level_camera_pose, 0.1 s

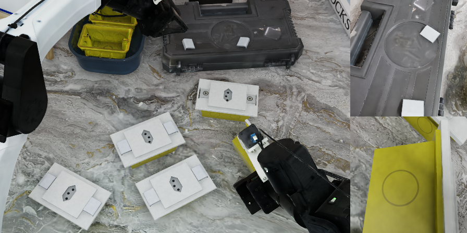R 171 711 339, -16 71 68, 82 -28 49, 89. L 11 610 621, 73 65 22, 29 0 -96, 39. Camera 746, 1 84 54, 100 -1 0
R543678335484571568582472549089 L503652405573565522529500404039

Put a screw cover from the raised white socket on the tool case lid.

R542677336483570570583472549090 L503652405573565522529499404039
